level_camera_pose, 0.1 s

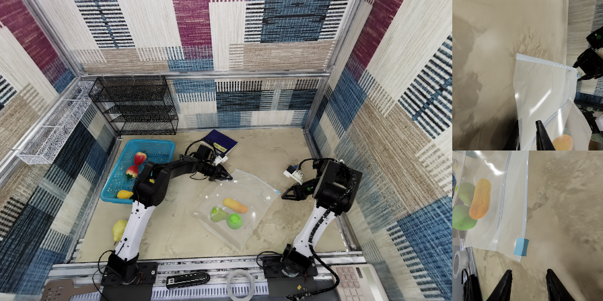R 251 830 389, -80 60 -4, 48 66 58, 36. L -4 866 500, 88 44 -19, 41 -89 -20, 15. Camera 883, -2 79 62, 100 2 0
R563708347420560496548566558036 L499716375588544481541411480015

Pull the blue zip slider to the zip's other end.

R562706347417556496545571555036 L499716375588544481541411479011
